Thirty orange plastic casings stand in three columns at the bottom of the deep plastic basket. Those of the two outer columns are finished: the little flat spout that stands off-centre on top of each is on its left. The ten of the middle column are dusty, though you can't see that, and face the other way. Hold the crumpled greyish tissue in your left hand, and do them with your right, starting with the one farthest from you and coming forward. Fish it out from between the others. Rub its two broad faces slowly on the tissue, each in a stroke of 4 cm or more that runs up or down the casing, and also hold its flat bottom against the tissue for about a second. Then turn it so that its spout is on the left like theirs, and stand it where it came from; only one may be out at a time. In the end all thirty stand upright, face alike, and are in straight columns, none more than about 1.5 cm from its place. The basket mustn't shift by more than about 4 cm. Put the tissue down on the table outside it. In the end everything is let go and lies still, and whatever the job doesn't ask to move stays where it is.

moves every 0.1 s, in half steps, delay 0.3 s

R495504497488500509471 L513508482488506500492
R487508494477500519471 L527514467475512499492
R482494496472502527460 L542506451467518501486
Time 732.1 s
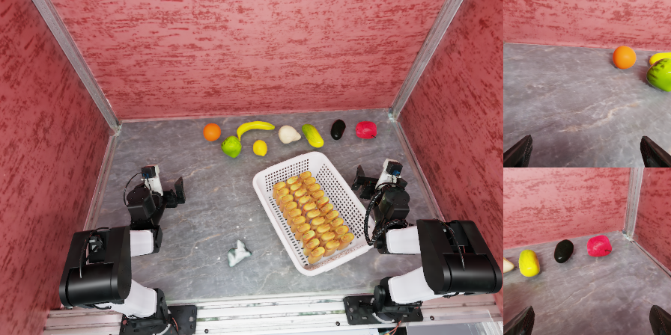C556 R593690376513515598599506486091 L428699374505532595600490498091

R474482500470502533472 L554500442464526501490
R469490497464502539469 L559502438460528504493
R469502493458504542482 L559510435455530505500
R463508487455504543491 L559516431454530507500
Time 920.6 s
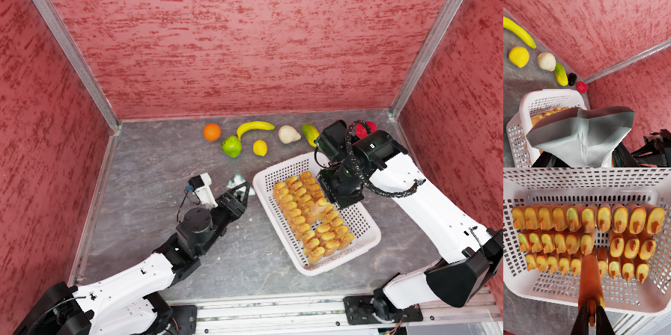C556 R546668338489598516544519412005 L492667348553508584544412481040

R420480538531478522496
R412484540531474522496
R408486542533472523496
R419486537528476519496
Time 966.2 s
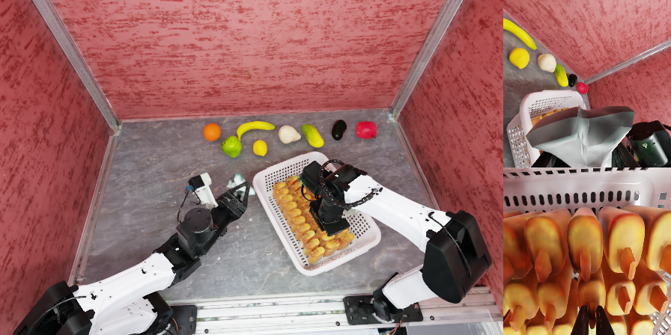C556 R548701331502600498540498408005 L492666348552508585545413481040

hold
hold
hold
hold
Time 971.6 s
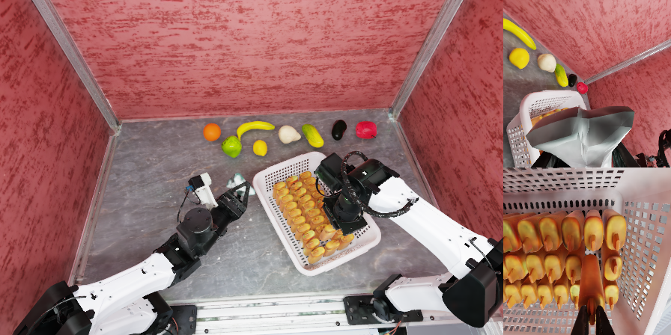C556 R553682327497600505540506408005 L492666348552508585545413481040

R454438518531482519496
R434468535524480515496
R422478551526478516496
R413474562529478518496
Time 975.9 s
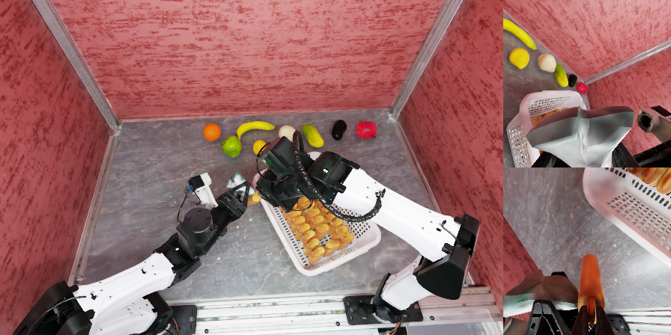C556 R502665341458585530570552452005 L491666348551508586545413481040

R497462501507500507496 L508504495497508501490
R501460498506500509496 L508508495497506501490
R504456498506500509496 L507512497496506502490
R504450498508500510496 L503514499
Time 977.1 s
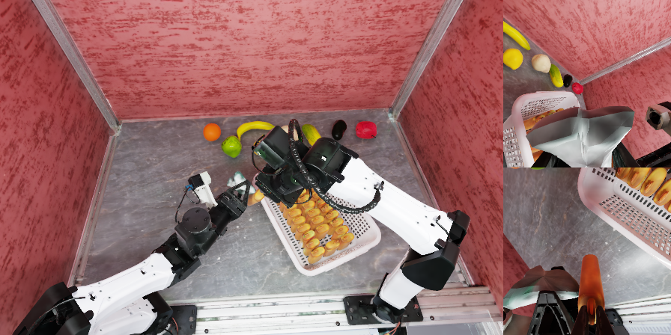C556 R505659339464589527574545450005 L492665348554506584543412479040

R518436490511500516496 L497506501
R526438485511500516496 L497504501
R523416486517500522496 L497502501
R517400492519500526496
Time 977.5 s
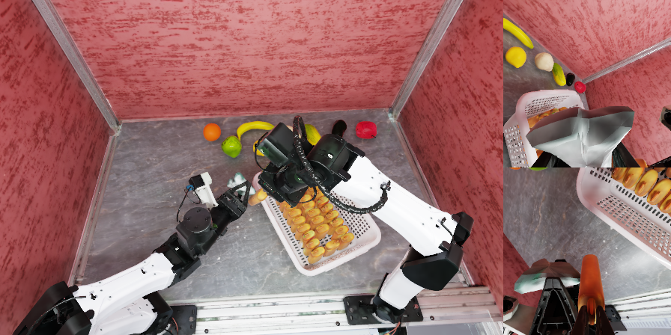C556 R507655337464589527574545450005 L493666348554508584544412480040

R474388519523500531496
R435382545524500533496 L497494501
R419432556519500526496 L499476502507498493490
R415494558511500516496 L499470502508498491490
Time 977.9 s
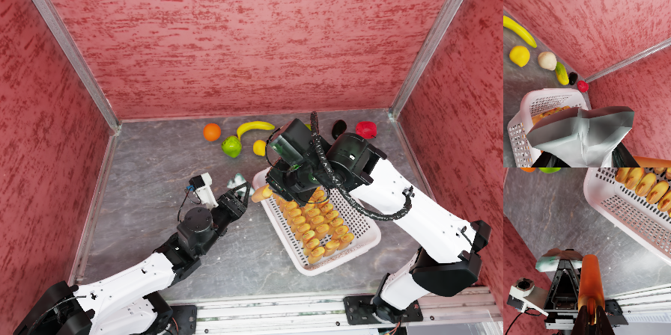C556 R508643336455583533569556453005 L492669348553512584547413483040

R424532552506500509496 L499472502508498491490
R432544545506500509496 L500472500507500493490
R439552542506500509496 L500476500507500493490
R444562538505500508496 L500482500503500495490
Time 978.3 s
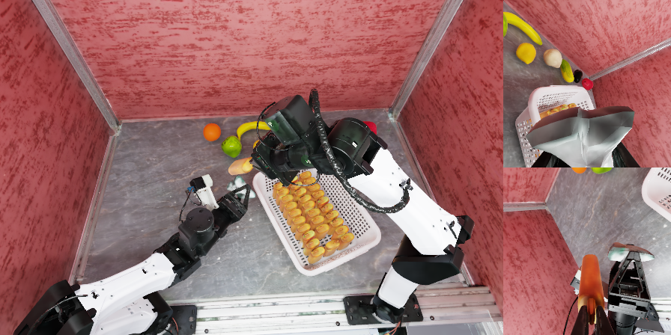C556 R496635345445573540561568459005 L492669348553512584547413483040

R469564523504502505496 L500486500
R491566506 L500494500
R515550491503500502496 L502496501
R528512482506500506496
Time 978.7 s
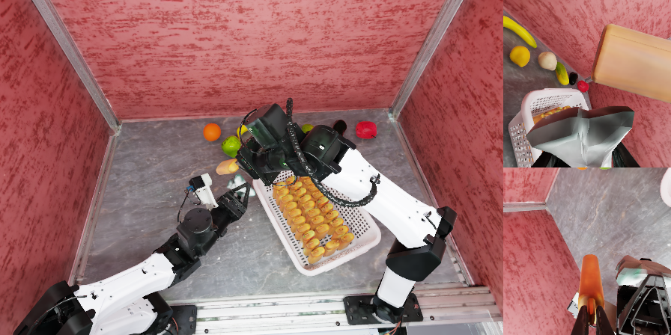C556 R488646350444572541560569459005 L492667348553509584545413481040

R534488479 L501488503
R535486477 L497490505
R535484477 L493494507501494498490
R536484475497500493496 L493498507
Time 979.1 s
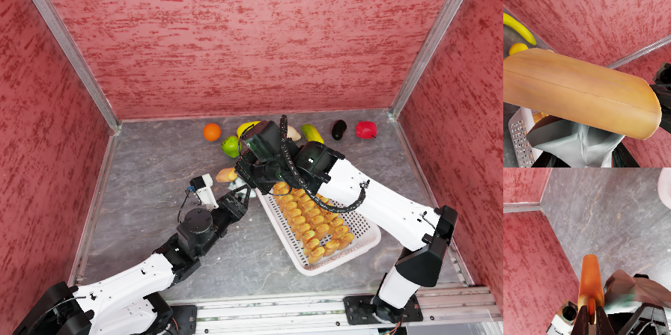C556 R489653350443571542559570460005 L493667347555509583544413480040

R539486475497500493496 L494500506
R539484475495500492496 L495500504
R543482472497500493496 L495500504
R544478471497500493496 L495500504
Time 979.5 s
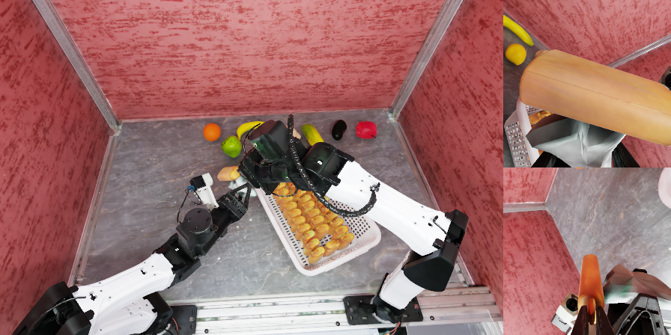C556 R490650348442570542558571460005 L493667347555508583544413480040

R547478470497500493496 L495500504
R547478470495500492496 L498502503
R547480470496500491496
R547482470496500491496
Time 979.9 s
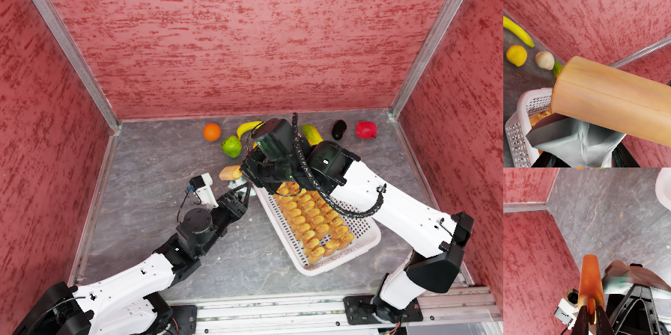C556 R492647347442569543557572461005 L493666348554508584544413480040

R548482468495500490496
R550482468493500489496
R550472468490500482496
R550466468486500477496
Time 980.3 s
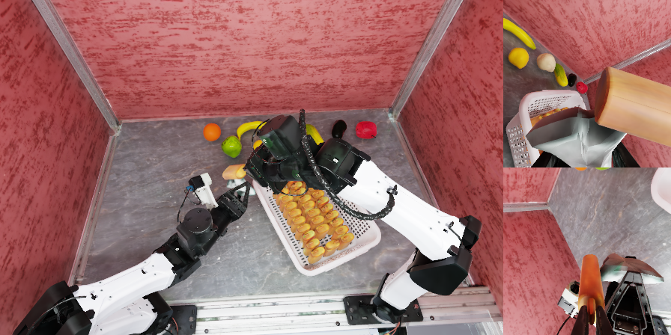C556 R495643345442570542558571460005 L492666348553508585545413481040

R530486481488500478496
R513522494488500478496 L505502496
R506550499486500477496 L508502495499506502490
R500542504490500482496 L508502495499506502490
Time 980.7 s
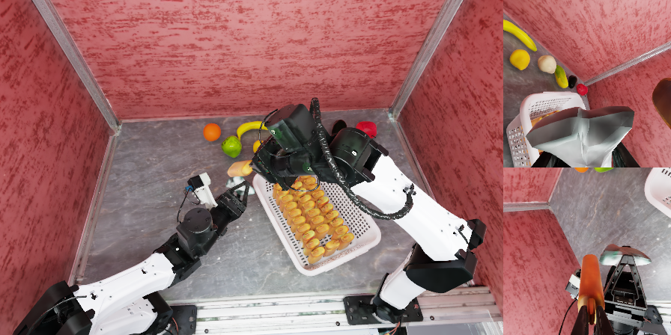C556 R498632343443571542558570460005 L492666348551508586544412481040

R501522503495500490496 L508502495
R503512502 L506504494
R503512502 L505506496
R500516504 L502506497
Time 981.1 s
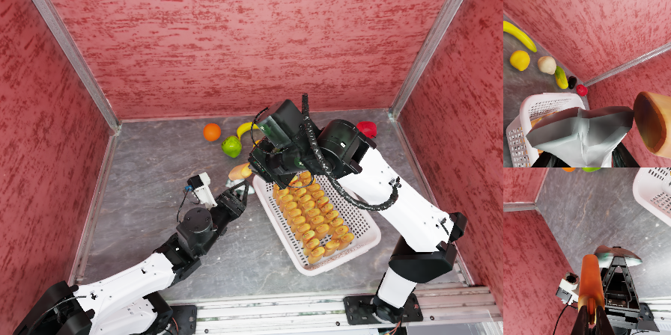C556 R497639343449578537564563456005 L492666349551507585544412481040

R499518506 L502506497
R499518506 L501506498
R500518504 L498504499
R500518504
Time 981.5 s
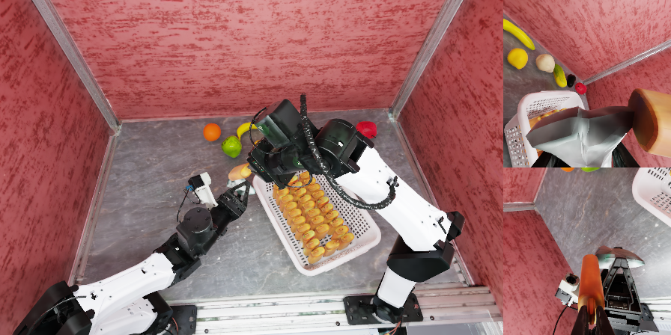C556 R497639343449578537564563456005 L492666348553508585544412481040

R500518504
R501514503
R501510503
R502506501 L500494500
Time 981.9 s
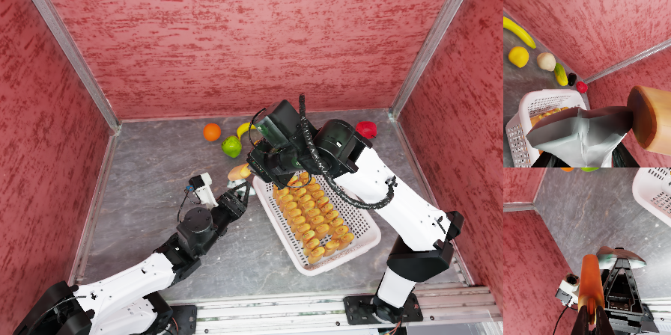C556 R497640344450578537564562456005 L492667348553509584545412481040

R502504501 L501490498
R502504501 L500490500
R502504501 L500492500
R502504501 L500492500
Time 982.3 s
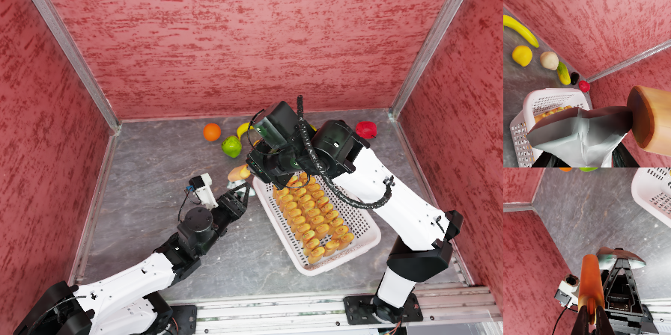C556 R496641344450578537565562456005 L492668348552510585546413482040

R502504501 L501492498
R502504501 L501492498
R502504501 L500492500
R503504499 L500492500
R503504499 L500492500
L500490500
L500490500
L500490500
R518486494500502500496 L502490501
R533472488 L502490501
R559474477506492494496 L503490499
R585478465512480484496 L500492500
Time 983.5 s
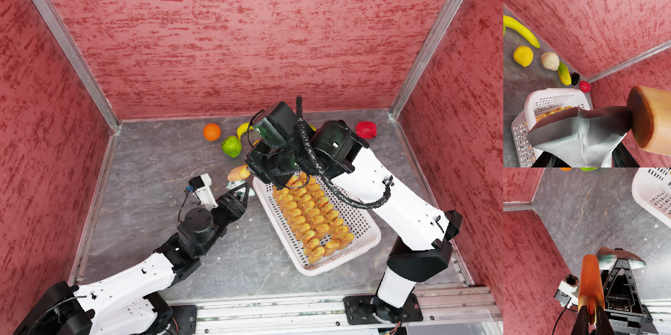C556 R496641344450578537565562456005 L492668348552510585546413482040

R585484465510480483496
R580500465510478480496 L499514502495500504490
R574522463506476478496 L496522502492498505490
R570532466506476478496 L498528503491498506490
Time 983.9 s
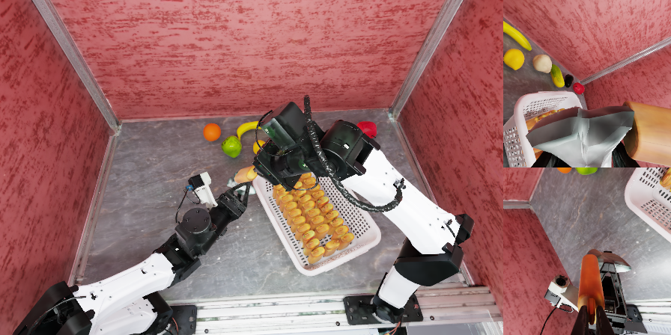C556 R504640342452580537570560462005 L493664347554504584542412477040

R571526468508474479496 L498528503491498506490
R568518469509472482496 L498526503491498506490
R568518469508474484496 L498524503491498506490
R568522469506472483496 L498518503492498505490
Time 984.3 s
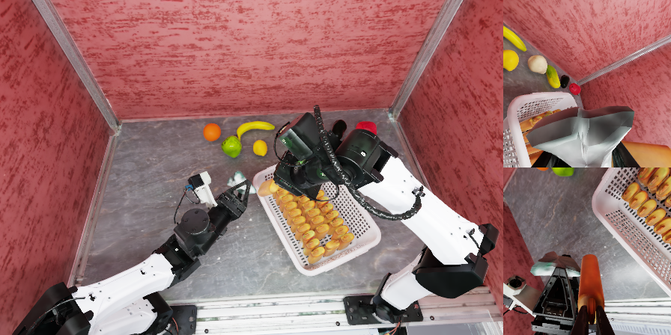C556 R515648337462587532583547470005 L493663347554503584542412477040

R569526467504470482496 L499510502
R565526470504470482496
R566528468503470483496
R566528468500470484496 L502494501
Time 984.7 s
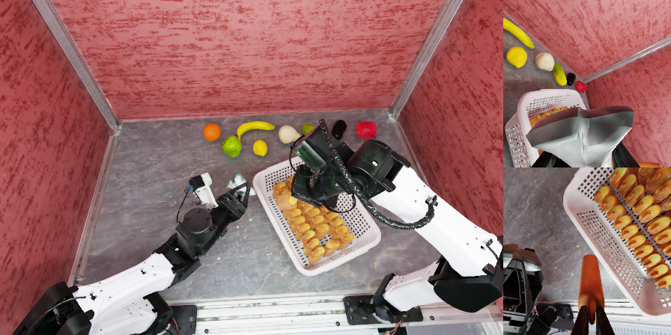C556 R527656333470591528592536482005 L492667348554509584545413480040

R565528467500470484496 L502494501
R565528467499468486496
R563532466498466485496
R559528468498468487496
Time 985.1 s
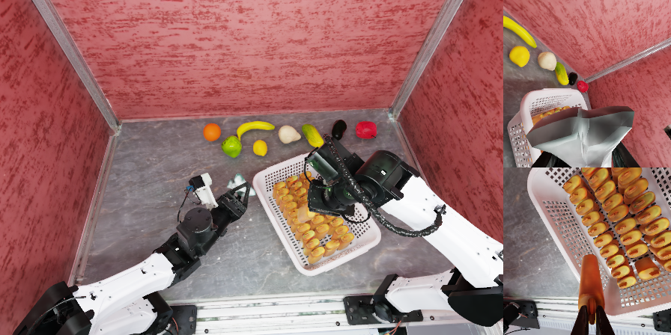C556 R538664329479595523597523494005 L492667348553509584545413481040

R550524472498460487496
R541518476500458488496
R528508482501464494496
R514496485507436493496
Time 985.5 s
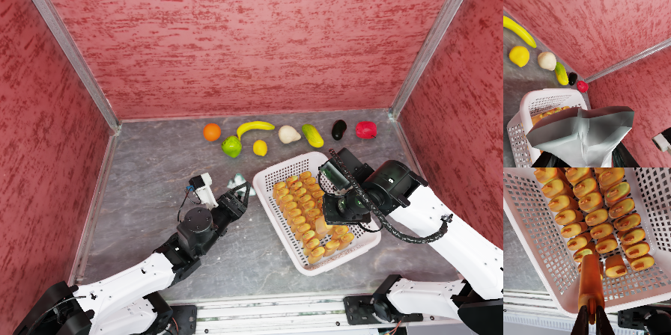C556 R548672325487597518599512508005 L492667348553509584545413481040

R505488489513408489496
R499484490517382487496
R498486492517370484496
R498486492518364483496
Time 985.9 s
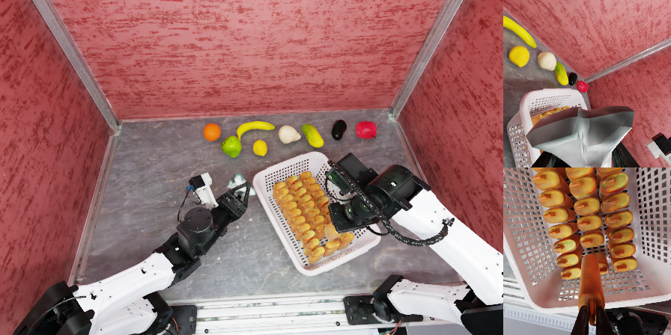C556 R552674324489598516593504535005 L492667348553509584545413481040

R498486492518360483496
R498486492519360481496
R497486493519358481496
R497486493518358483496
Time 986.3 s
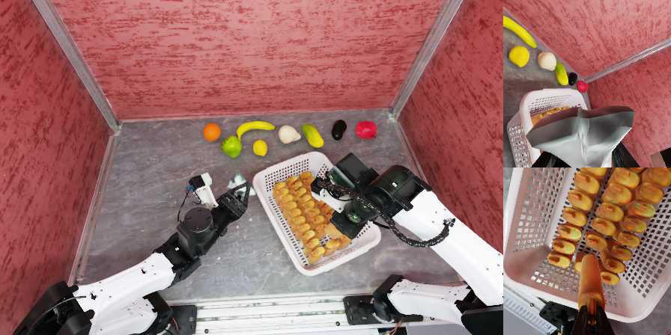C556 R552674324490598516554492584005 L492667348553509584545412481040

R495486492518358483496
R491496495511398490496
R490506496505438496496
R489512498500468500496
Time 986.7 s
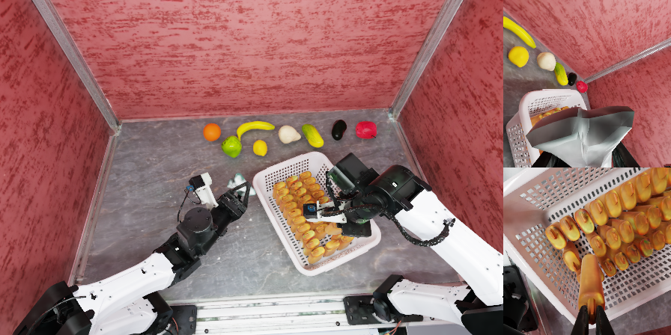C556 R552674323490598516487482598005 L492667348553509584544412481040

R489508498500484504496
R488504500499492506496
R488504497499496506496
R489506495497500505496
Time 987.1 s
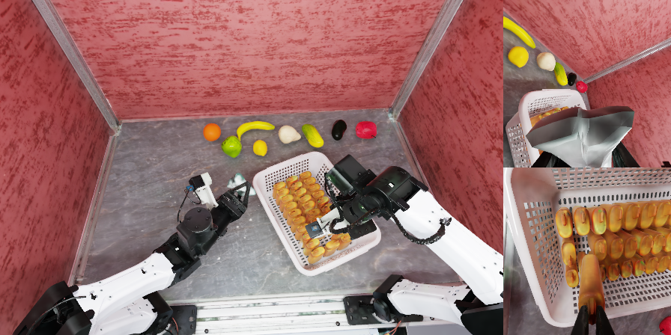C556 R552677324492598515461483590005 L492666348553508584544412481040

R491510495494500506496
R491510495494502506496
R491504495494500506496
R490496494496500507496
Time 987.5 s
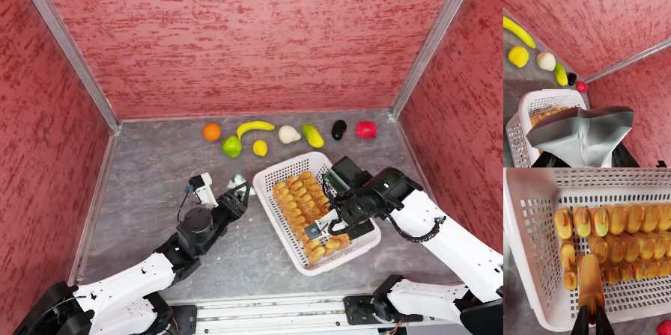C556 R552679324493599515460483590005 L492666348553508584544412481040

R490492494498502508496
R490490494498502508496
R491490492498502508496
R491490492498502508496
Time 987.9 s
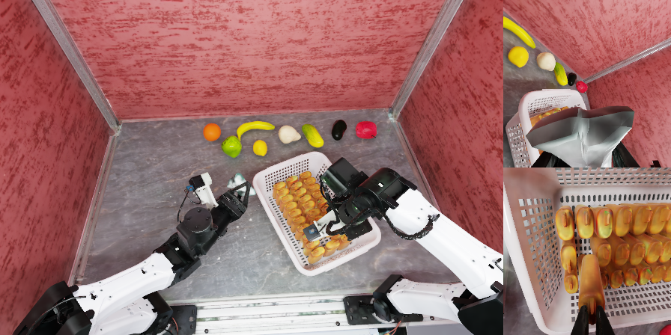C556 R552681324494599514459485590005 L492666348553508584544412481040

R491490492498502508496
R493490493498502508496
R493490496499502506496
R495490497
R497490501
R500494500
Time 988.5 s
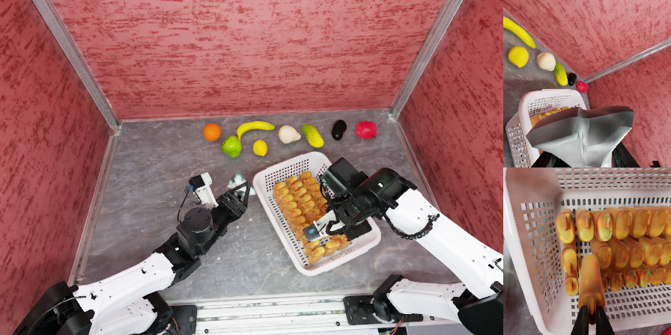C556 R551681324492599512459485590005 L492666348553508584544412481040

hold
hold
hold
hold
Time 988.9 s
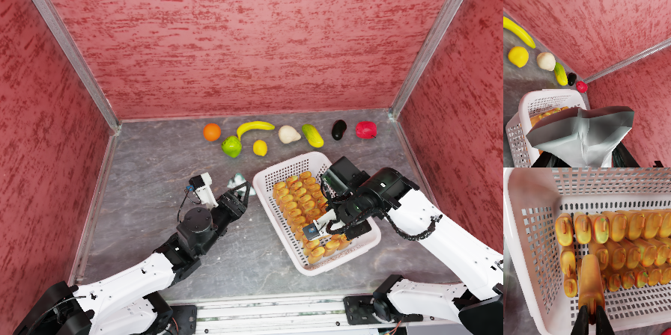C556 R550680324490599513460484590005 L492666348553508584544412481040

R501500498499500502496
R500500496498500503496
R500500496
R500500496
R499502497
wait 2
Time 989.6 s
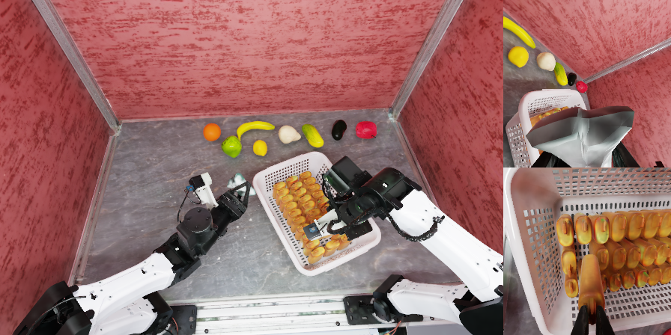C556 R550679323488599513461484591005 L492666348553508584544412481040

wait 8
R499514502495498497496
R498526503489500491496
R496540507484500488496
R495548509481500486496
R495552509484498488496
R493556507489498491496
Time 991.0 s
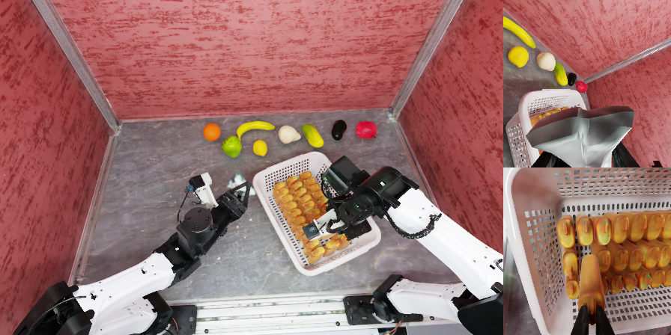C556 R550682324491599508460489591005 L492666348553508584544412481040

R495560504493498496496
R495556504
R495542504
R494536506
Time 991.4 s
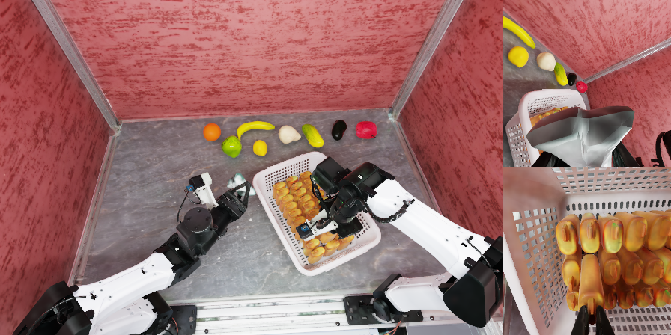C556 R550690325497600500460498592005 L492666348553508584544412481040

R496534507500498500496
R498534503
R499530502
R500526500
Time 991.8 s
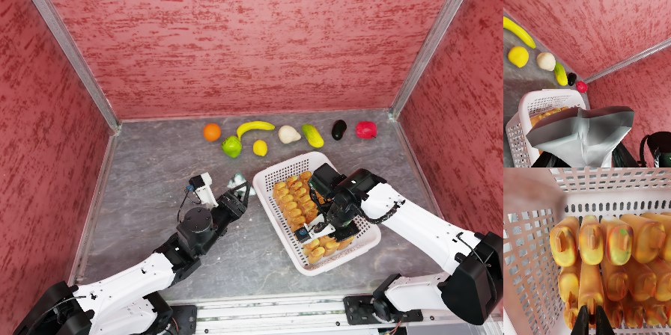C556 R549696325497600500460498592005 L492666348553508584544412481040

R501524498497498498496
R501524498
R500518500
R497512501500498500496
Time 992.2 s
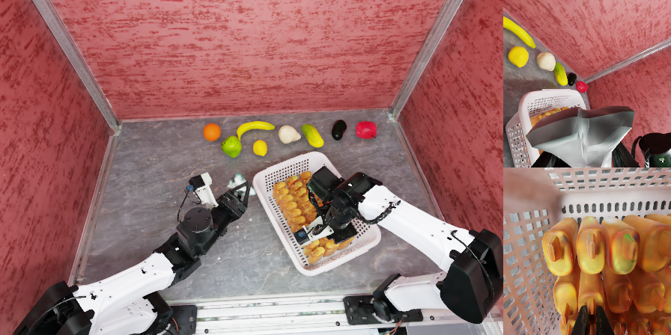C556 R549699325497600500460499592005 L492666348553508584544412481040

R497508501
R500508500
R501508498
R502508497
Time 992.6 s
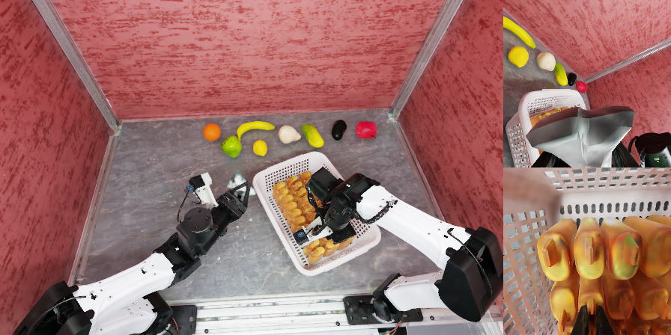C556 R549700326497600500460498592005 L492666348553508584544412481040

R502506497
R501504498
hold
hold
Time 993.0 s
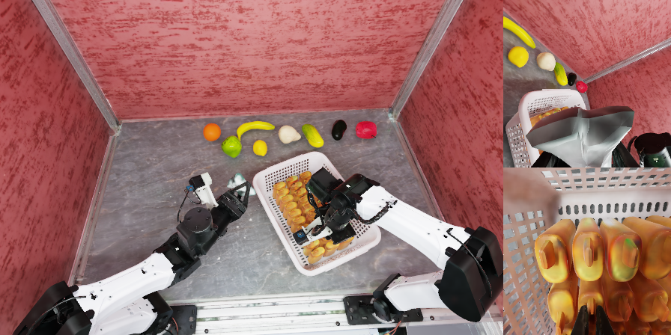C556 R549701325497600500459499591005 L492666348553508584544412481040

hold
R500502500498500499515
R500502500498500499515
R500500500498502499511
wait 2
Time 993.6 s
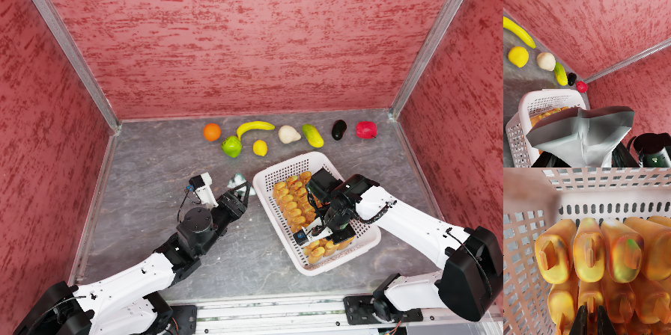C556 R549701325497600500459499591018 L492666348553508584544412481040

hold
R501480498
R503464495502500501500
R510448492506500501500
R516440489510502504500
R530460481508502502500
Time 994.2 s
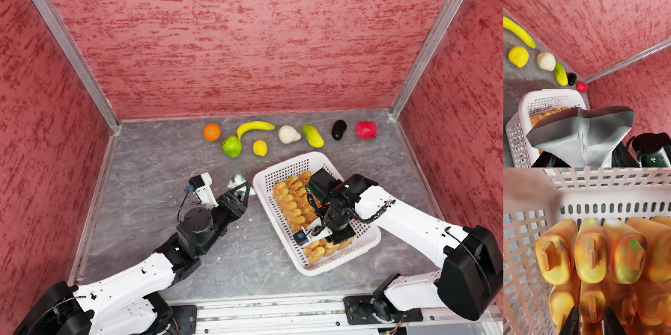C556 R549700325498600499459500591018 L492666348553508584544412481040

R540482477507502500500
R535498481
R526516485500500493500
R515522495498498492500
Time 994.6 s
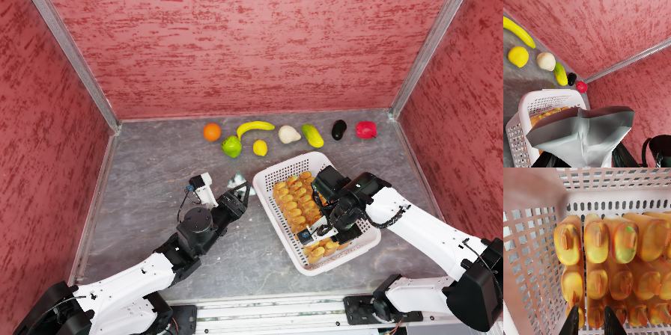C556 R552694323494600503461495592018 L492666348553508584544412481040

R510526499497498493500
R508526502499498494500
R506520506
R506518506502500497500
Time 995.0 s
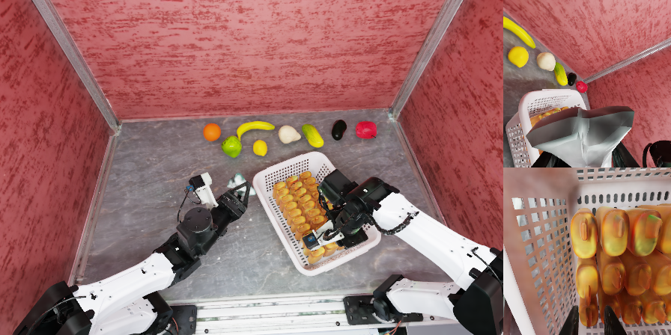C556 R554697321497600500460498592018 L492666348553508584544412481040

R504518505
R506520501500500496500
R506516501
R505510503
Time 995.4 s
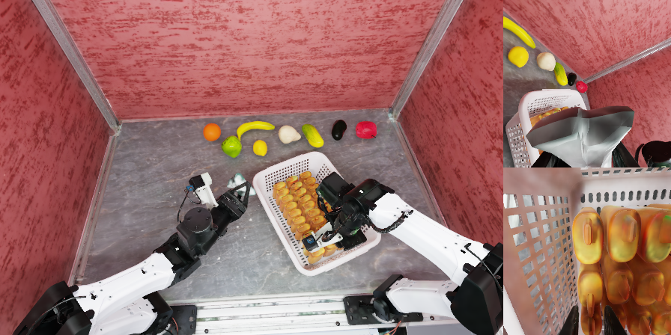C556 R555699321498600499460500592018 L492666348553508584544412481040

R504506505
R504504505
R505504503
R505504503
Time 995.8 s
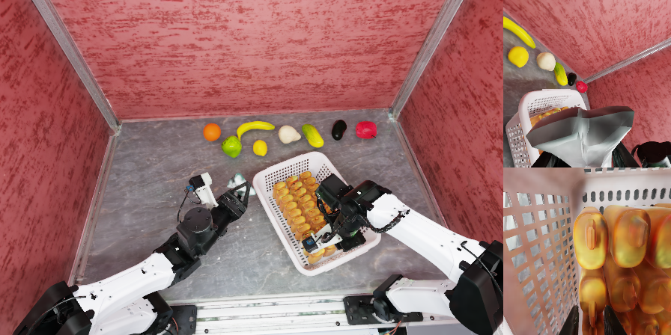C556 R555701320498600498460501592018 L492666348553508584544412481040

R505502503
hold
hold
hold
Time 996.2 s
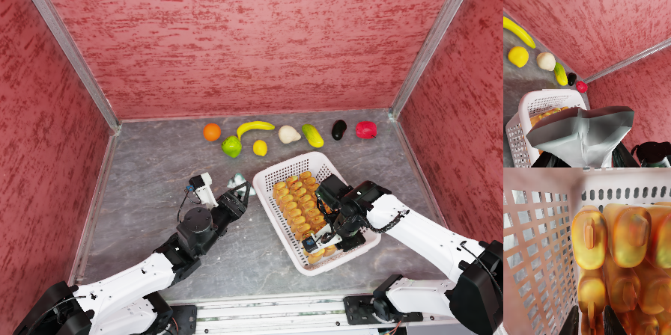C556 R555701321499600499460500592018 L492666348553508584544412481040

hold
R500500500500500500481
R500500500500498500481
R500500500500498500495
